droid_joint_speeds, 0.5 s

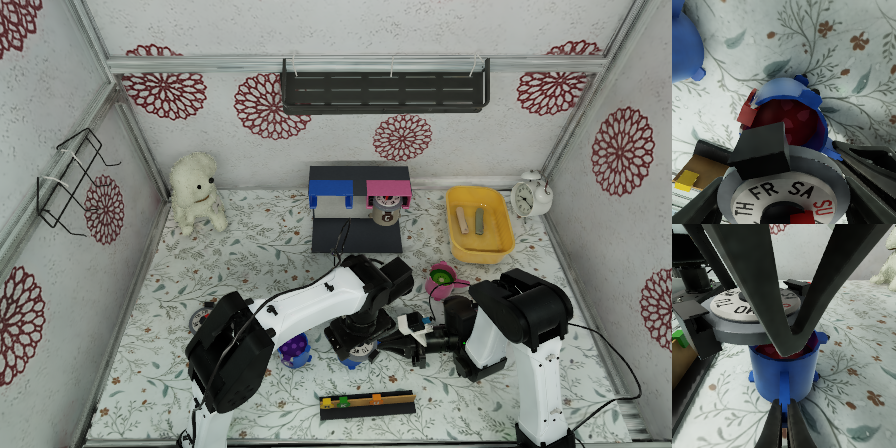R joints 20 125 25 73 -69 -21, 239 -46 41, -1 99 -15, 100 1 -1, 7. L joints -53 113 91 -69 -1 -85, 220 9 96, -1 0 -100, 51 -86 -1, 78. Camera -124 62 897, 64 -1 -77, -2 -100 0

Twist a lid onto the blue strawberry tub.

[0.00, 0.00, 0.00, 0.00, 0.00, 0.00, 1.00, 0.09, 0.02, -0.10, 0.13, 0.01, 0.10, 0.61]
